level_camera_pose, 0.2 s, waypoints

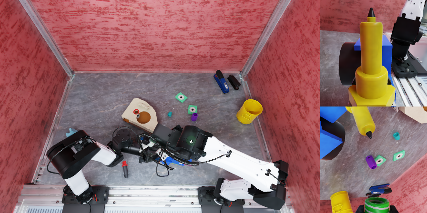R 71 669 270, 6 83 55, -61 -41 68, 21. L -1 800 240, 98 10 -19, -17 -16 -97, 36. Camera 924, -1 85 52, 100 1 0
R518667317506583555439459568021 L500700310598510481483484403036

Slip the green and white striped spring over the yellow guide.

R516669317509577564423465553000 L500700310598510481483484403000
